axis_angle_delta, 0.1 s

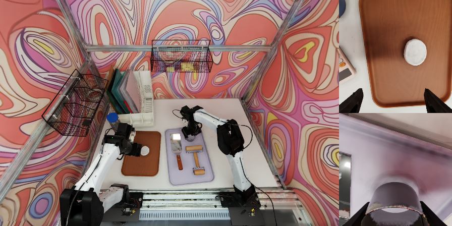R 368 -80 28, -3 -1 -100, 37 -93 0, 66. L 228 277 111, 30 -3 -95, -12 -99 0, 84. Camera -128 59 870, 64 0 -77, 0 -100 -1

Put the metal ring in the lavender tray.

right position: 0.5 -0.3 -0.5; rotation: 0.12 -0.35 -0.93 1.4; gripper: 5.5
left rotation: -0.04 1.00 0.07 0.1; gripper: 8.4
